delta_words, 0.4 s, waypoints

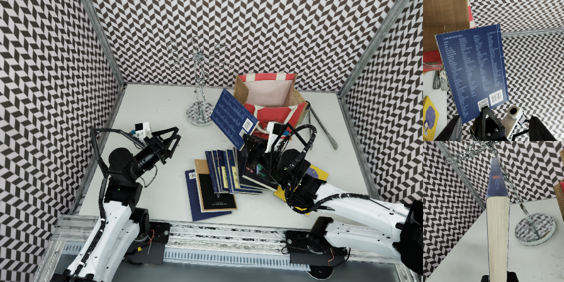R 117 613 422, -54 4 84, 75 49 45, 9. L -112 592 417, 71 -9 70, -1 -99 -12, 46. Camera 867, 0 83 55, 100 0 0

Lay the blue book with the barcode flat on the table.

R left 40 up 6 away 2 tipaway 36 ccw 8 tipright 46 close 9 L left 22 down 36 away 7 tipnear 6 ccw 2 tipleft 1 close 1
